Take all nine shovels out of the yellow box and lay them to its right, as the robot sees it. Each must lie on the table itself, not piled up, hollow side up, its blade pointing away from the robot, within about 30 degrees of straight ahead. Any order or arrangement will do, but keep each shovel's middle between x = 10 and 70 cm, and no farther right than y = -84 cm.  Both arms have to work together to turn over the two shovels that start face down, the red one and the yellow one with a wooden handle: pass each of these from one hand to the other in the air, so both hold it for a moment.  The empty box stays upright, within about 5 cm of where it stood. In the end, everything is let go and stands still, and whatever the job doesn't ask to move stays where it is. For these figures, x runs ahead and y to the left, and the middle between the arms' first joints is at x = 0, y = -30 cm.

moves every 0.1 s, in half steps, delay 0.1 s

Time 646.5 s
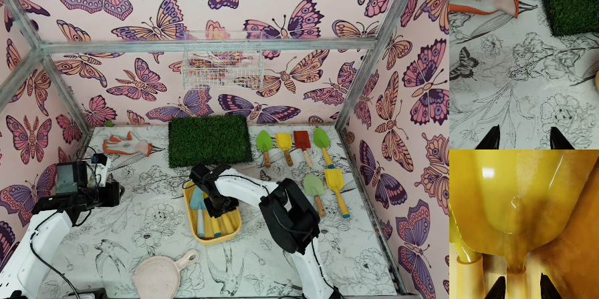C551 R503720354513598512591483539031 L415681356515576564599486493045

R491506497500498507500
R494506494
R496506491
R498506489
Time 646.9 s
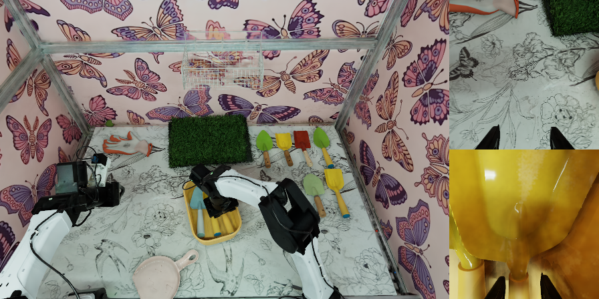C551 R503720355511598513591484538031 L415681356515576564599486493045

R497502492
R495496496
R496496498
R498496497
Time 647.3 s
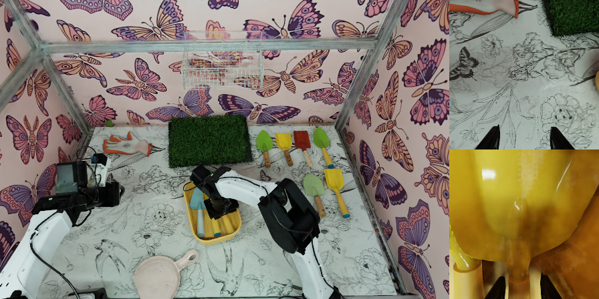C551 R503721354511599512591485539031 L415681356515576564599486493045

R496496498
R497496499
R497496499
R498496501
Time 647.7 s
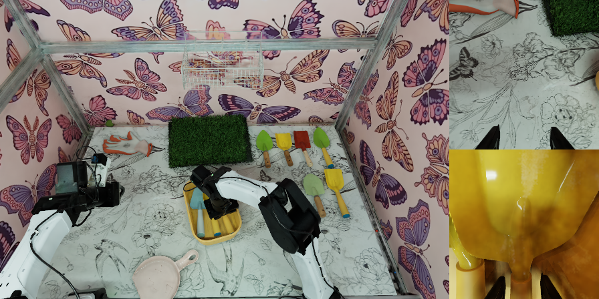C551 R502721353510599512591486539031 L415681356515576564599486493045

R501496502
R501496502
R502496503
R502496503
R502496503502502499469
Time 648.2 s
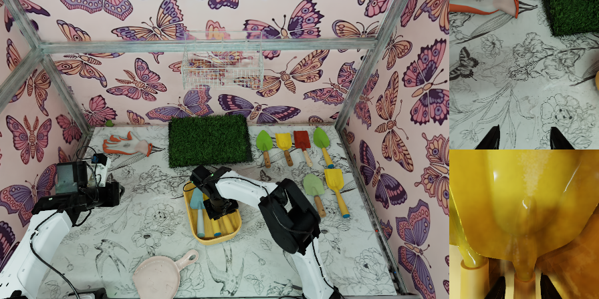C551 R502722353509599511591487539031 L415681356515576564599486493045

R502496503502502499469
R502496503502502499482
R502496503502502499482
R502496503502502499482
R501496502
R501496502
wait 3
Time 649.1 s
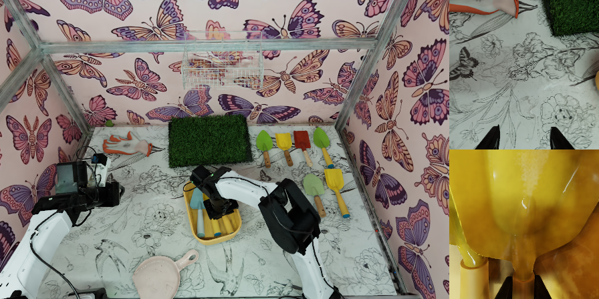C551 R502721353510599512591487539018 L415681356515576564599486493045

hold
hold
hold
hold
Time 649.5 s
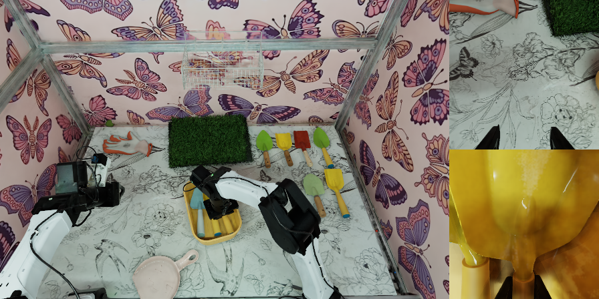C551 R502721353510599512591486539018 L415681356515576564599486493045

R499482503
R499464503
R499432503501498502490
R498408501502498503490
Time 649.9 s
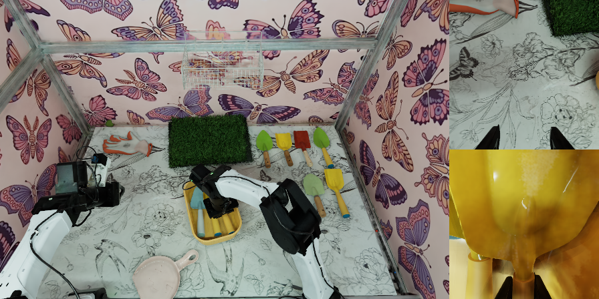C551 R502718353510599512591486539018 L415681356515576564599486493045

R501394497503498505490
R504392495503498505490
R523412494501498504490
R539430498499498503490
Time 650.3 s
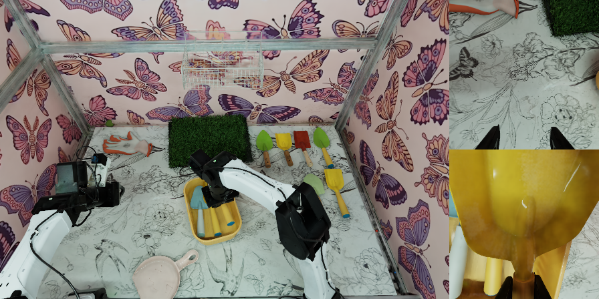C551 R501700355506598517592488538018 L415681356515576564599486493045

R582462508494506494490
R615482522491514489490
R644508532488520486490
R658526532487520484490
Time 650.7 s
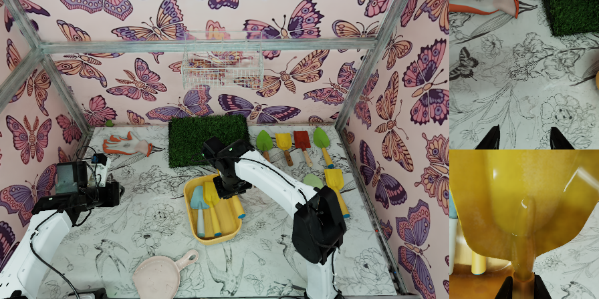C551 R513691357508598517594487531018 L415681356515576564599486493045

R662538527486516483490
R657538530487514484490
R654538532490512485490
R651540536491512487490
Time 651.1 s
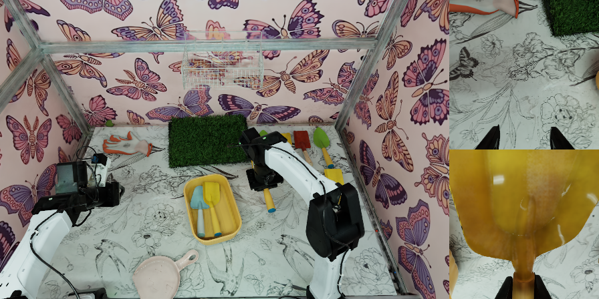C551 R541694362518598509597480517018 L415681356515576564599486493045

R635550533491512487490
R620560533491510487490
R583586524492502491490
R557610517489496495490
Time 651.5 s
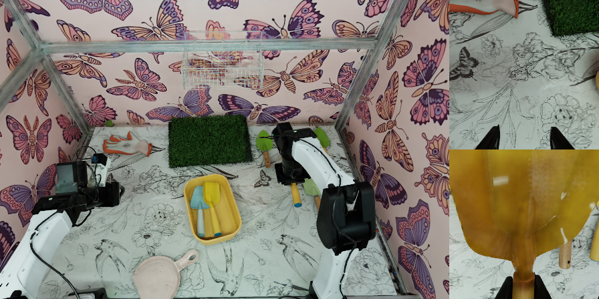C551 R564697367525596506596474506018 L415681356515576564599486493045

R527616511490492499490
R511610512494492502490
R502596513497494502490
R502584511
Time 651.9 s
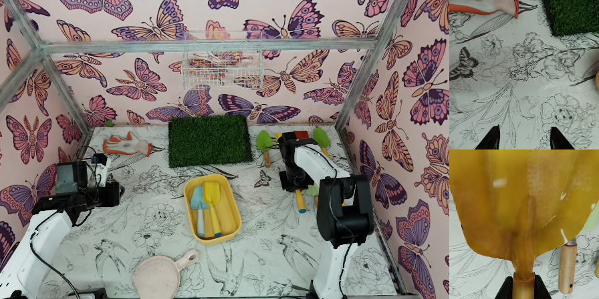C551 R568709368527596503596472508018 L415681356515576564599486493045

R503574508
R503568505
R504556502
R504546499494498502490
